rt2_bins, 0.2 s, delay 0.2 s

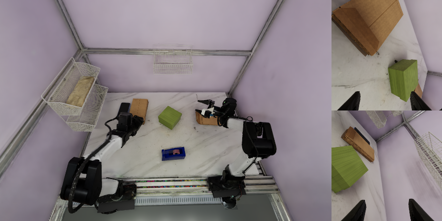R 421 -202 207, 52 85 -11, 50 -19 85, 59. L 365 185 136, 70 -33 -64, 41 -55 73, 66. Camera -115 77 875, 61 -8 -79, -9 -100 3

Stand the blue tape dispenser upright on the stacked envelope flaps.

0 128 128 128 128 128 128 89 99 104 132 153 115 70 1
